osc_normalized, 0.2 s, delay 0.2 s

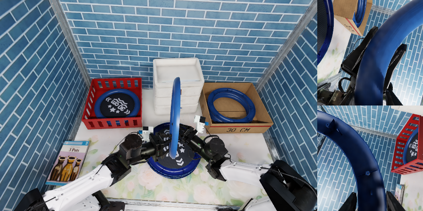R 306 6 256, 60 79 15, 26 -1 -97, 37. L 233 19 257, 47 -87 -16, 29 -2 96, 38. Camera -76 72 885, 62 1 -79, 5 -100 3

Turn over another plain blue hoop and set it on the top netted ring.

[0.000, 0.000, 0.000, 0.000, 0.000, 0.000, 0.36, 0.000, 0.000, 0.000, 0.000, 0.000, 0.000, 0.29]
